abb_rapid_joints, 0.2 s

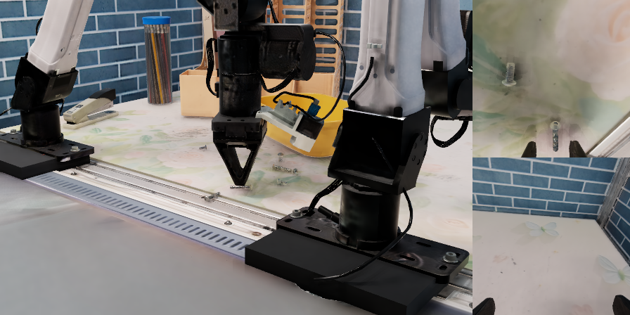R joints -2 88 13 65 4 -8, 367 -331 123, 98 -11 -19, -8 -99 15, 94. L joints -77 117 81 -53 0 -17, 86 -62 25, 0 -1 -100, -86 -50 0, 24. Camera -539 -562 296, 74 60 -30, 63 -78 0
T_ROB_R: MoveAbsJ [-1.9,88.2,12.6,65.1,4.1,-7.7], vmax, fine, tool0;
T_ROB_R: g_MoveTo 93.6;
T_ROB_L: MoveAbsJ [-76.6,117.5,81.1,-53.0,-0.2,-17.5], vmax, fine, tool0;
T_ROB_L: g_MoveTo 23.7;

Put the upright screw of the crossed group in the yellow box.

T_ROB_L: MoveAbsJ [-76.7,118.8,80.6,-51.5,-0.2,-17.6], vmax, fine, tool0;
T_ROB_L: g_MoveTo 24.9;
